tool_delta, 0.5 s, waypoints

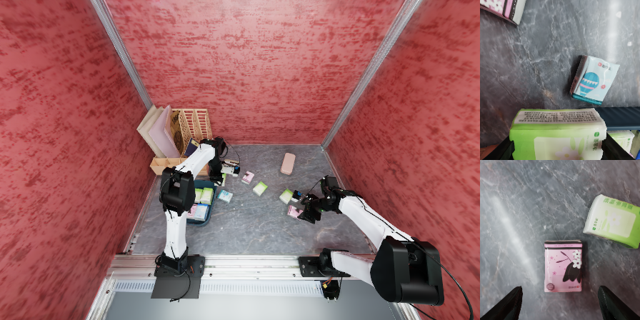R 310 720 273, -38 91 17, 43 1 90, 72. L -98 698 437, 13 99 -7, -10 -6 -99, 64. Camera 797, 1 77 63, 100 -1 0

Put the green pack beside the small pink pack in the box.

R500500500500500500499 L387565474505502504497
